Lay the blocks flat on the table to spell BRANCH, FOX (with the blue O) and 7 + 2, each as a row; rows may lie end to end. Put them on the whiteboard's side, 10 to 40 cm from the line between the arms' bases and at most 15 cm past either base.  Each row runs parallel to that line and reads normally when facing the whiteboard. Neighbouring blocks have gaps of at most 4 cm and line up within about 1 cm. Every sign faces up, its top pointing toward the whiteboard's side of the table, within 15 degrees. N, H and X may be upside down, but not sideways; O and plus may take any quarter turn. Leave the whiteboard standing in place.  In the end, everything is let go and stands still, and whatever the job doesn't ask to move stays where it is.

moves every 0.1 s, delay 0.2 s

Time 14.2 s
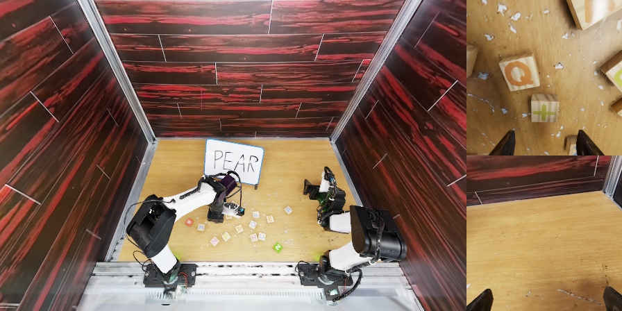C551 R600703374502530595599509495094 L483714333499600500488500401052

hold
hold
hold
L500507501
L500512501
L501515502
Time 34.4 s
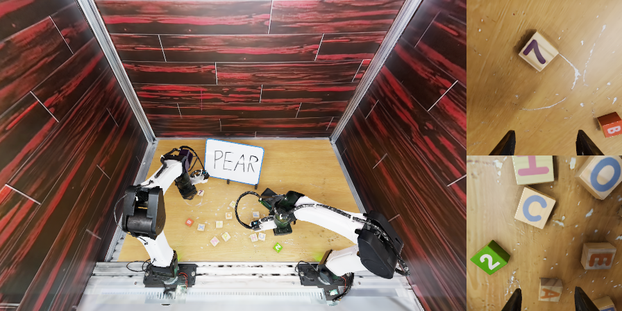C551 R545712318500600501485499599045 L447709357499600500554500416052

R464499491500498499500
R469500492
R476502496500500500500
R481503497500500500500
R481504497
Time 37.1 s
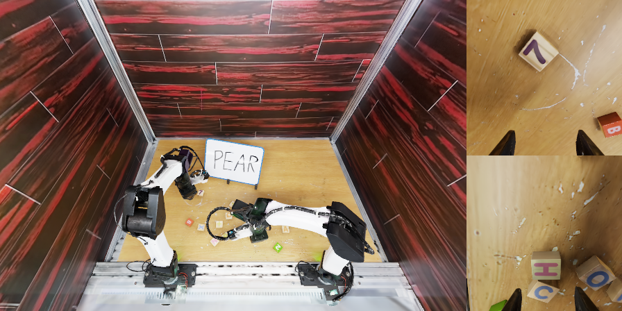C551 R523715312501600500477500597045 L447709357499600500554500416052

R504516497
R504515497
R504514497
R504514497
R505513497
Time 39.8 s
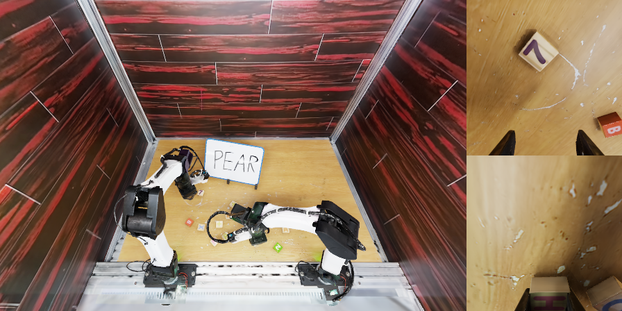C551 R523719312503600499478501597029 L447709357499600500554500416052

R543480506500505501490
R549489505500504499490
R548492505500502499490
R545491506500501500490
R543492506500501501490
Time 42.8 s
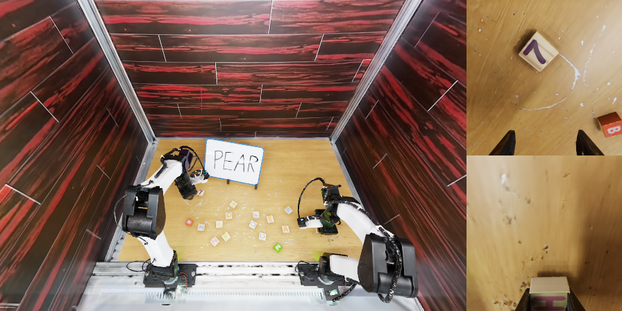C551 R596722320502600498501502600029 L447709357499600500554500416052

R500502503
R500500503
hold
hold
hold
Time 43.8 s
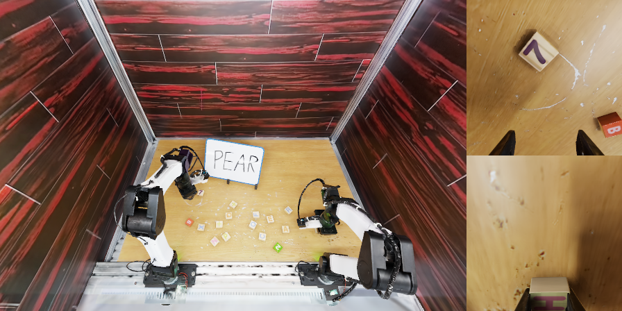C551 R596723321501600500500500600029 L447709357499600500554500416052

hold
R500500500500500500514
R500500500500500500512
R500500500500500500511
hold
hold
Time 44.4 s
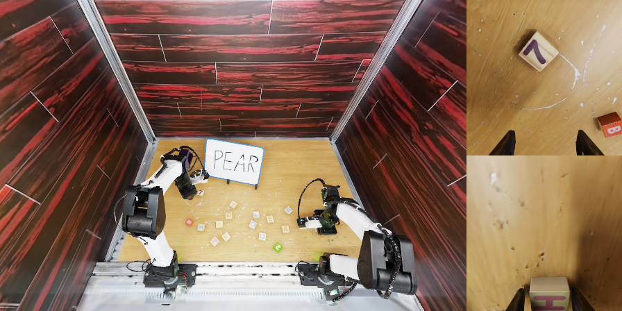C551 R596723321501600500500500600040 L447709357499600500554500416052

hold
R500485499500496500500
R500470499500493500500
R490464496501485500511
R480466492501480500511
R467480482498478500507
R460489476495480500500
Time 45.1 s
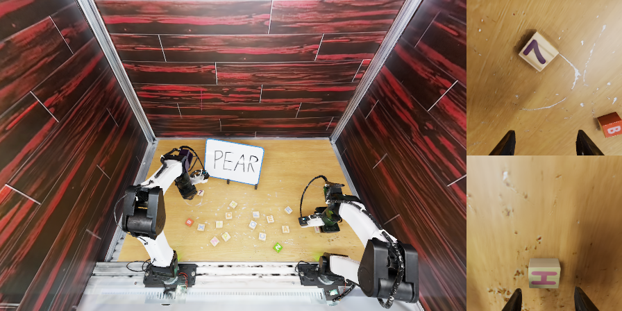C551 R595716322501600503492497600048 L447709357499600500554500416052

R459492477496484500500
R471495482497491499500
R472496483498494499500
R469497483499493499500
R462497481499490499500
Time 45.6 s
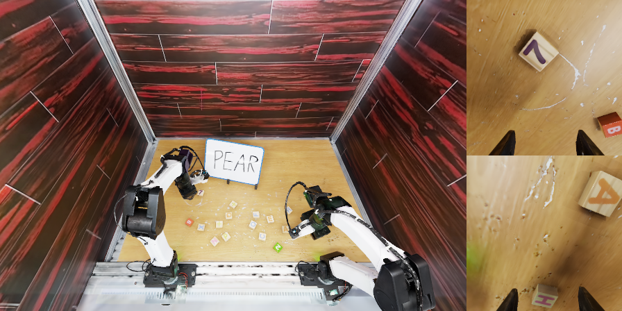C551 R579712315500600501463499593052 L447709357499600500554500416052

R472497486500494499500
R472497487500496499500
R469498488500495499500
R463497487500492499500
R468496492502495500500
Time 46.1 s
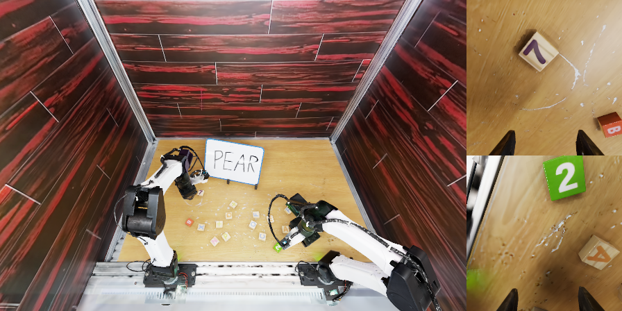C551 R566713307501600499447501585052 L447709357499600500554500416052

R471498497503496501500
R475500499503497502500
R476502499503496502500
R478501500503497502500
R480500501503497502500
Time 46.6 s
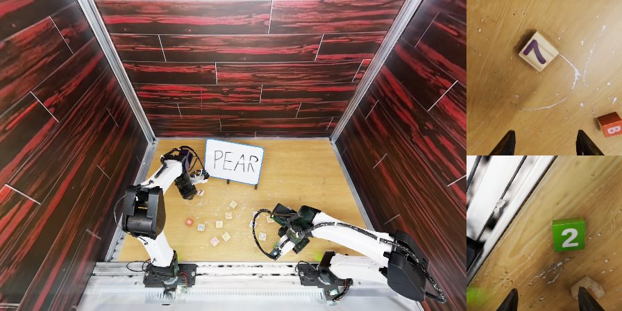C551 R557714303502600498437503578052 L447709357499600500554500416052

R481499503503498502500
R483499503503498502500
R483499502503498502500
R484499502503498502500
R485498502503498502500
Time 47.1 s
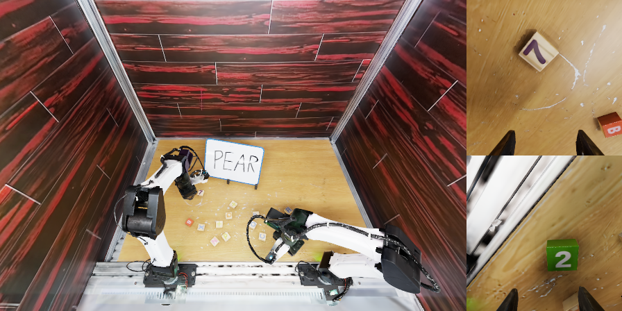C551 R552715301502600498433503574052 L447709357499600500554500416052

R487497503503499502500
R489496504503500502500
R491496504503501502500
R492496504503501502500
R492497504
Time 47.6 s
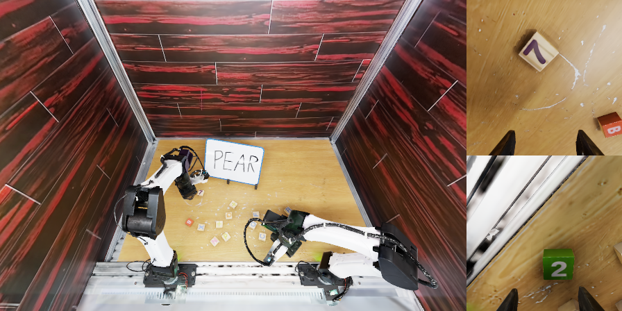C551 R550716301502600499432502573052 L447709357499600500554500416052

R492497504
R494497504
R496498503
R499499502
hold
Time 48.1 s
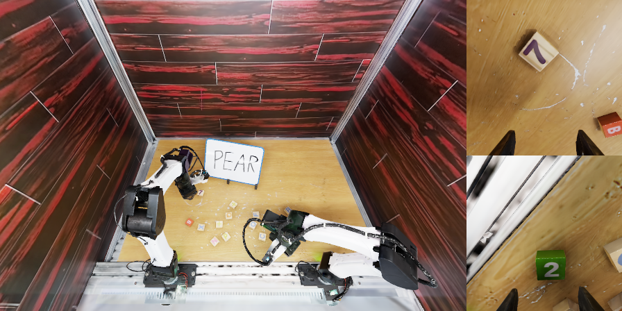C551 R548715302500600501432500573052 L447709357499600500554500416052

hold
hold
hold
R498504499499499500500
R496508499499498499500
R496513499
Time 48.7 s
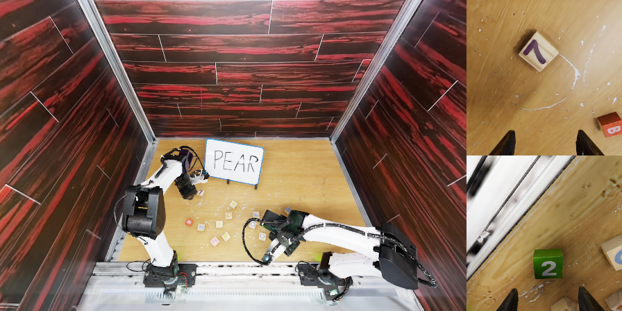C551 R548715302500600501432499574052 L447709357499600500554500416052

R497514499
R500513499
R503514498
R504515497
R504515497
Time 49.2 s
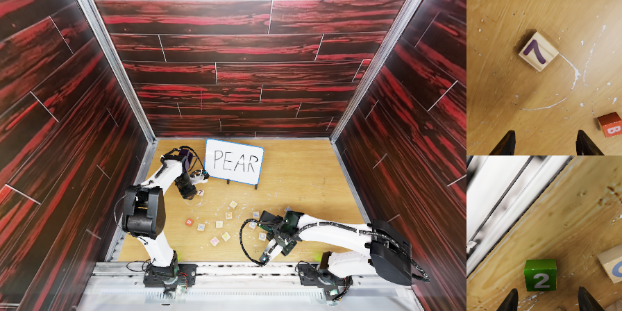C551 R546718303500600501432499573052 L447709357499600500554500416052

R504515497
R505512497
R505509496
R505506496
R505505496
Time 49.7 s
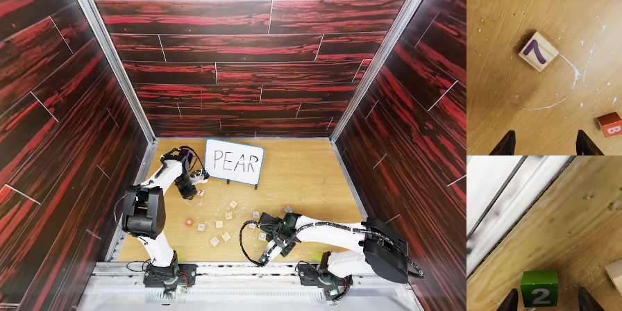C551 R546722303500600501432499573052 L447709357499600500554500416052

R506505496
R506505496
R505504496
R503502497
R501501498
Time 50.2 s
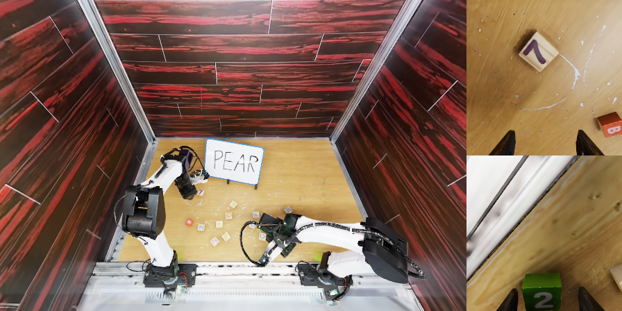C551 R547723302501600501432500573052 L447709357499600500554500416052

hold
hold
hold
R500500500500499501460
R500500500500499501460
R500500500500499501466
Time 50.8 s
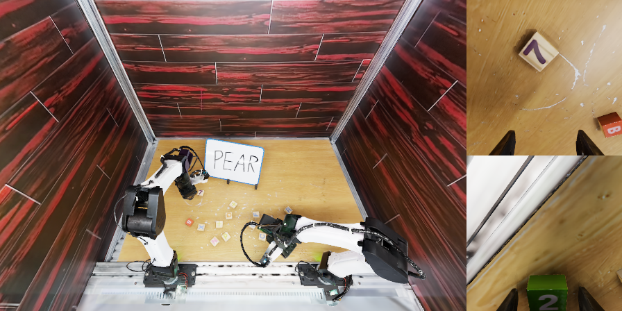C551 R548723302501600501431500573043 L447709357499600500554500416052

R499499500500500501472
R499499500500500501472
R499499500500500501472
R499481500500504501490
R499463500500509500490
R499465500500526500490
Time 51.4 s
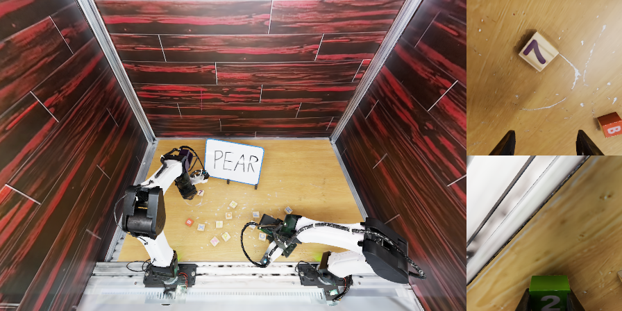C551 R548723302501600501431500572029 L447709357499600500554500416052

R500476500499542500490
R506492497497555497490
R507497497497561497490
R503497498498565498490
R501497500499566499490
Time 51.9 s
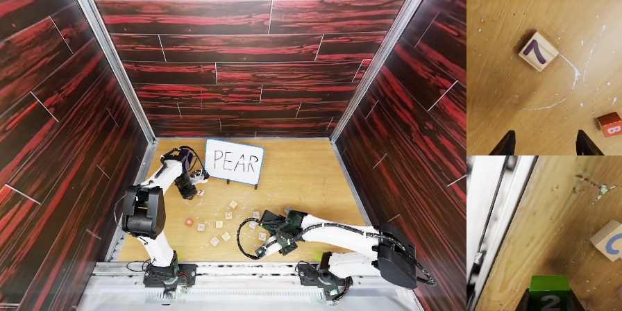C551 R547715302500600501467499594029 L447709357499600500554500416052

R501497500499567499490
R500497501500567499490
R493493505500558499490
R485489509500549499490
R472487515500539500490
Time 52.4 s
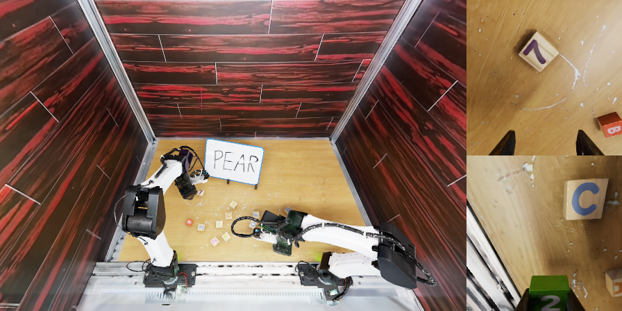C551 R547715301500600500533500594029 L447709357499600500554500416052

R462487520501533500490
R464489519501527500490
R463492519501525499490
R463494518501525499490
R465496518501523499490
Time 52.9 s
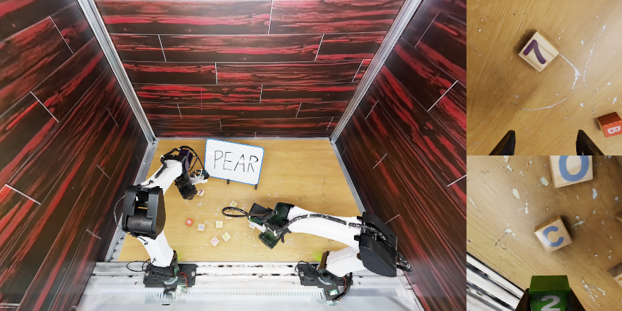C551 R535711308500600499571501570029 L447709357499600500554500416052

R464497519501523499490
R463497519501524499490
R465497518501522499490
R464499518501522498490
R464500519500523498490
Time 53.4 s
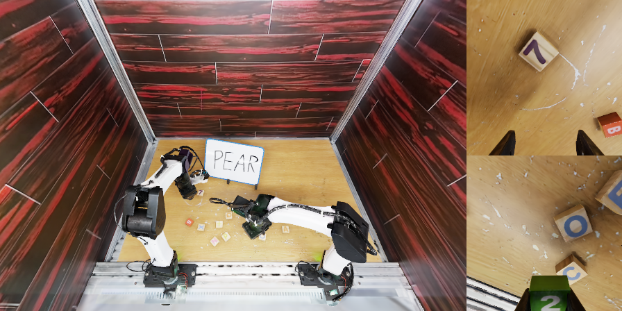C551 R521711314499600499585501552029 L447709357499600500554500416052

R466501518500522498490
R466504518500523498490
R468506517500523497490
R469507517501522497490
R475512514501523497490
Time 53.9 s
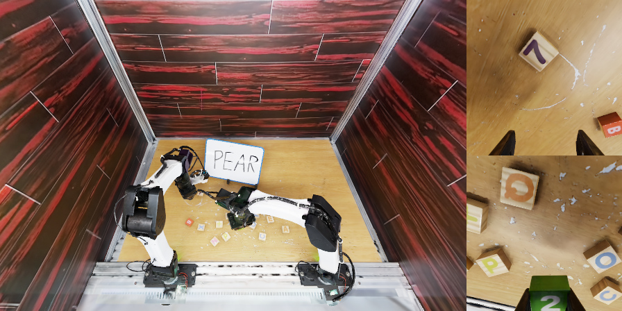C551 R506711322498600498595503530029 L447709357499600500554500416052

R482515510500523496490
R487515508500522496490
R492516506501516497490
R497515503501511498490
R498514503502506498490
